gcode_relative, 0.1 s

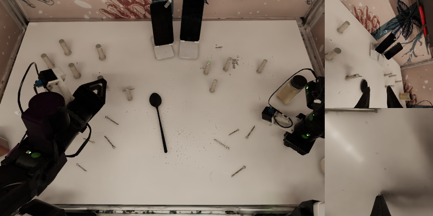R 229 -344 20, -2 1 -100, 78 -62 -3, 2. L 324 194 191, 90 -31 -30, 7 -58 81, 24. Camera 9 30 700, 44 1 -90, 1 -100 -1

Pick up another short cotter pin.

T1 G91 G1 X4.1 Y16.2 Z8.0 A1.1 B-1.6 C-3.5 S0.0
T2 G91 G1 X0.0 Y0.0 Z0.0 A0.0 B0.0 C0.0 S25.1
